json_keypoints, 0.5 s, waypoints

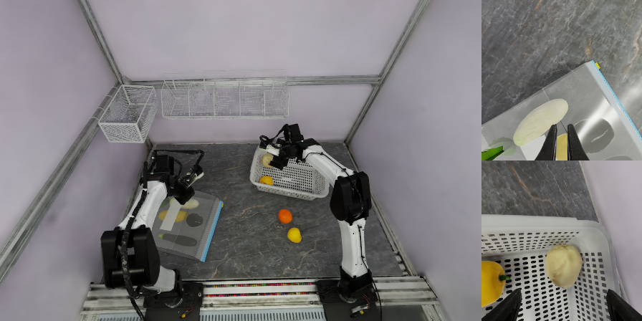R 536 -95 138, 51 37 -78, 85 -34 40, 87. L 340 270 142, 38 -31 -87, -71 -70 -6, 12. Camera -116 78 886, 64 -2 -77, -2 -100 0
{"right": {"points": [475.0, -138.8, 231.8, 490.5, -76.4, 117.3, 581.7, -112.6, 159.7]}, "left": {"points": [294.9, 306.4, 247.2, 328.6, 258.5, 141.3, 351.3, 280.6, 143.2]}}

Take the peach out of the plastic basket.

{"right": {"points": [487.4, -155.5, 207.1, 498.3, -101.8, 87.4, 591.8, -135.8, 129.5]}, "left": {"points": [318.6, 299.9, 233.0, 366.7, 230.2, 145.7, 398.9, 251.1, 155.8]}}
